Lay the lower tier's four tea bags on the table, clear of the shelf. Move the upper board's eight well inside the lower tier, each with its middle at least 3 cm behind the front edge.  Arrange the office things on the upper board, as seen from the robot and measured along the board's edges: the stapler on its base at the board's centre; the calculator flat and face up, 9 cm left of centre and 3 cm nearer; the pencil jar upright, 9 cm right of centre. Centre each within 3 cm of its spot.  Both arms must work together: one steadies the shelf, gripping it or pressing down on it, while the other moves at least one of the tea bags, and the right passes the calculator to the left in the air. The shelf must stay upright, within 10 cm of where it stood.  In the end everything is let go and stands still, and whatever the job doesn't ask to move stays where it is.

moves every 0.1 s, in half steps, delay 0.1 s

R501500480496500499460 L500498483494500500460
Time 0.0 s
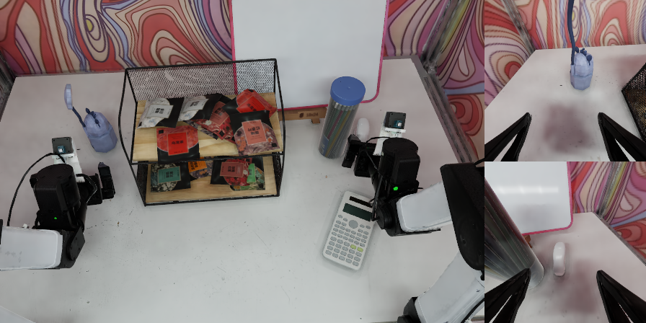C555 R570681388509535593599504489094 L412682369475541588597512522093

R505500460489502498460 L501498468489502500460
R505480438489500498460 L504474454489504500460
R507458431492502496477 L509456448489508500466
R505448428493500492486 L514446444485514499475
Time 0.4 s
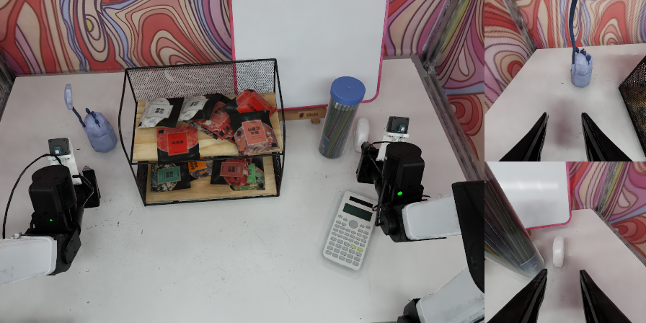C555 R571677381509537593599503489035 L413676364476542588597512521029

R504456424491498486500 L518450438478520499491
R486462422487490477500 L529446445470530498500
R469464422486482469500 L539436454466538495500
R439476431485468454500 L551434464461548493500
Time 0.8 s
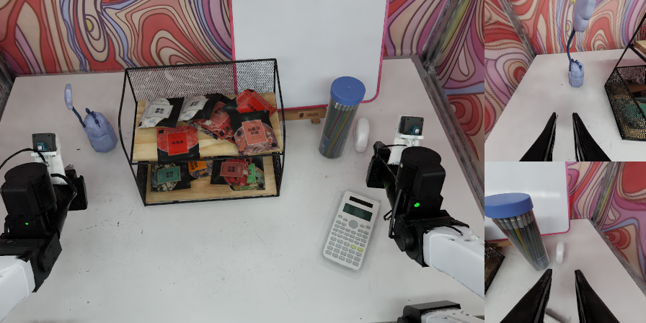C555 R568663371506532594600498494033 L415662358485545588599512511021

R416484439483458442500 L559440468456554491500
R399496450481448430500 L566446470455556487500
R391492457485444425500 L568446471456554484500
R387480460493444422500 L568452477455540476500
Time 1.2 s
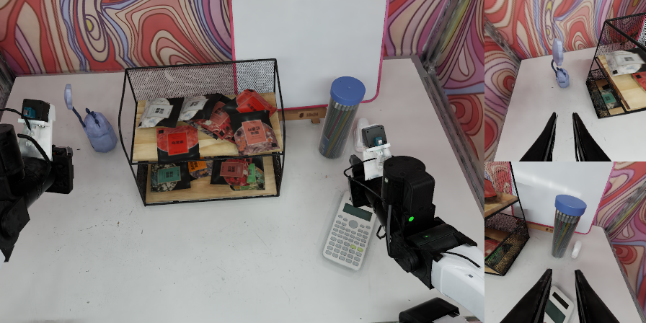C555 R552661362490538592595475520033 L420648357503556583599508490021

R386472463497444422500 L567452484454526468500
R378466468507450421500 L563460498452508467500
R373458472518456421500 L558464508449494465500
R361456474530464425500 L563472520448478462500
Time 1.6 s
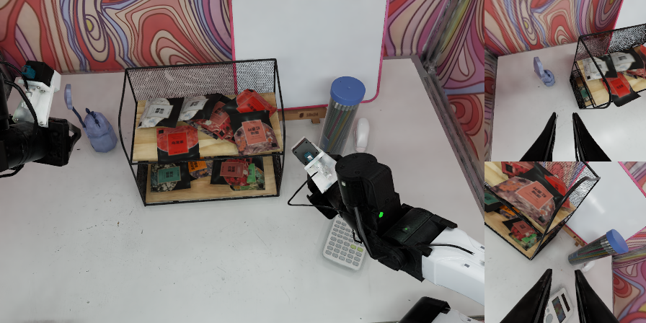C555 R526658354472545585563442552033 L429637360520571568597492479021

R360450479540474430500 L560478529449466459500
R360452483551484435500 L559486532451460460500
R361450487558490438500 L554490531454458461500
R366450489560494444500 L538494522466466470500
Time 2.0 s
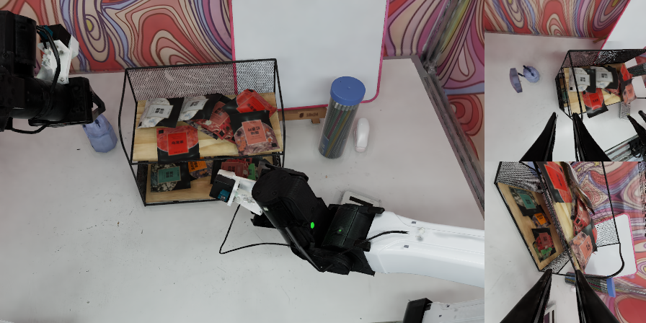C555 R499657348470541586524416548033 L439632369527579555595470496021

R370450488561496450500 L526494514475474477500
R387458501554498461500 L514494503487486488500
R403470508545498471500 L509490501496494495500
R439496525529502481500 L506492498
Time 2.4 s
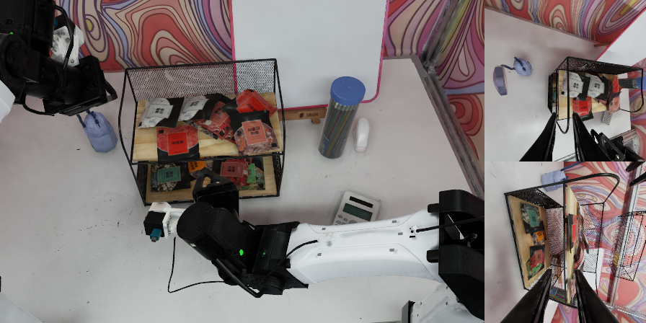C555 R478658345470527592496404527033 L442631372528581552592463509021

R463516533516504490500 L506494498
R484508525510504498500 L504494499
R492494518508504504500 L504494499
R496480512507504506500 L504494499
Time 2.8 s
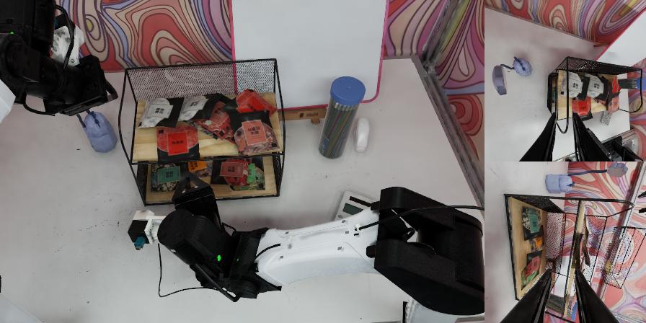C555 R474662348471524593490403522033 L442631372528581552592463509021

R496482508505504507500 L506494498
R498486507504504505500 L504496499
R499486509
R500488506
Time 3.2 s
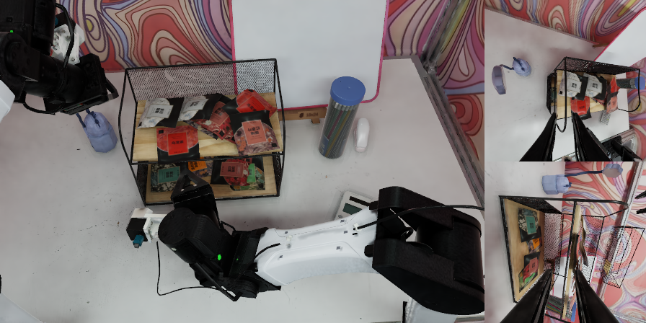C555 R473661348471522593492403521033 L443630371528581552592463508021

R500492506
R499496504
hold
hold
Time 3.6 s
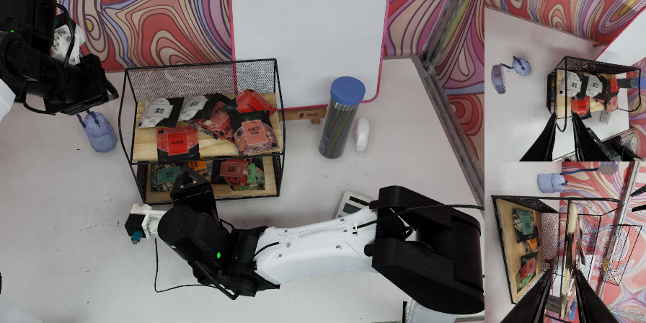C555 R473659349472521594493402520033 L443631371528581551592463509021

hold
hold
hold
R492496507499500496500 L507508506504500501530
R482494515497500492500 L512516510506500500530
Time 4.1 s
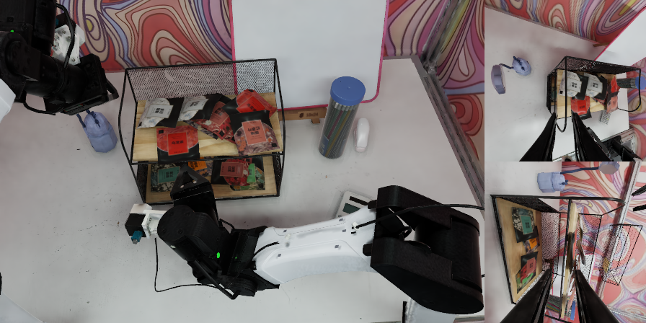C555 R473659349472521594493402520033 L443630371528581551592463509033

R480492520499498496500 L517532513506500500516
R482496521499496498500 L517540513
R490508519497496497500 L514532516
R487508517497494497500 L511520519508500499500
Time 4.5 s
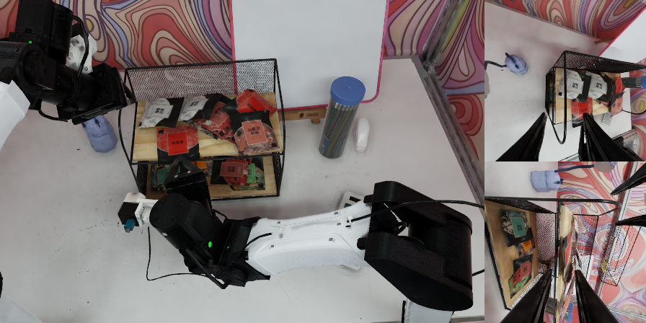C555 R471657353474520594493402519033 L446638373528582549593463508050

R487504516497494497500 L509512518508500499500
R490506514496496495500 L506514517506500500500
R495502508496496495500 L505516507
R497498503496496495500 L502516499498502501500
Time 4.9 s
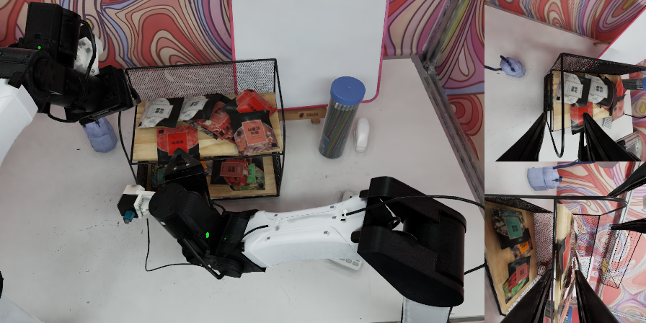C555 R470656357475520595494402520033 L447639374529581552592462507050

R496496499496496495500 L499512498
R493490498497494497500 L499510498
R491490503497494499500 L499510498
R490494508498494501500 L499510498
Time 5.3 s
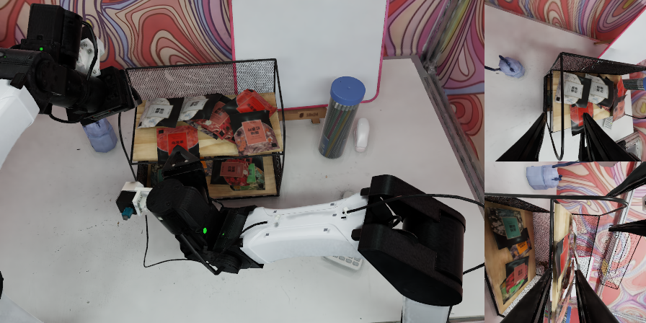C555 R470655357475521594493402520033 L447639374529581552592463507050

R493498509 L499510498
R496502508498498501500 L499510498
R495506504 L499510498
R494506500 L499510498
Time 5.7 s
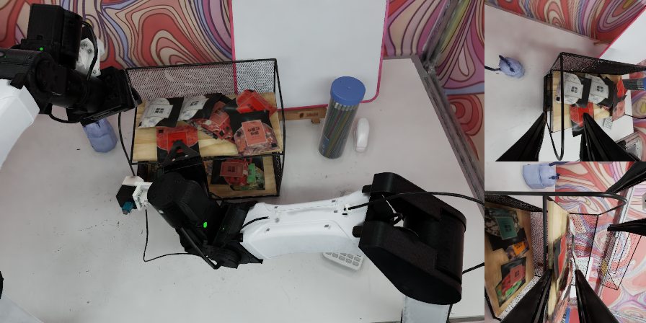C555 R470655359475521595494402520033 L447639374529581552592463507050

R493504498 L497510499
R495502498 L497506499
R495502498 L498502501
R495502498
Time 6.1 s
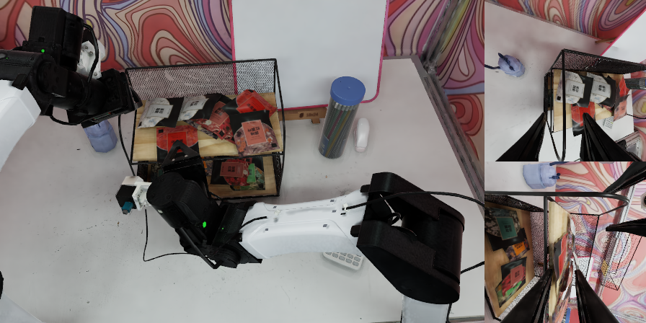C555 R470655359475521595493402520033 L447640374529581551593463507050

R495502498
R495502498
R497502499
hold
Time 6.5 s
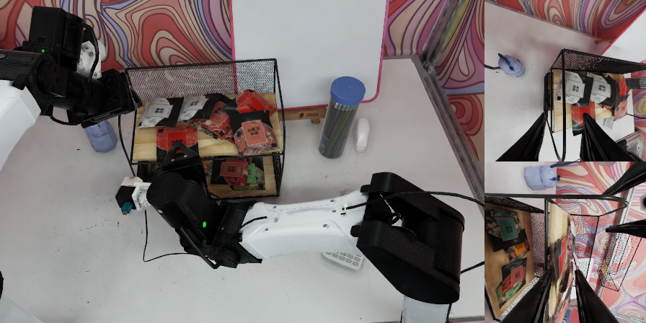C555 R469655359474521594493402520033 L447640374529581550593463507050

hold
hold
hold
R500502500500500500467 L501500502502500499460
